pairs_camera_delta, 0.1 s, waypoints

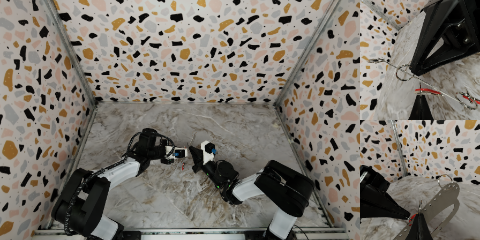R 51 126 831, -63 -63 46, 76 -36 54, 2. L 5 129 845, 82 -2 57, 5 100 -4, 2. Camera 875, 2 -64 -77

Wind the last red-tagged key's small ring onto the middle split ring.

R: position x=+0 y=-1 z=-1 grip=-2 | L: position x=+2 y=-12 z=-5 rotation rx=+1.8 ry=+0.6 rz=-0.5 grip=-2
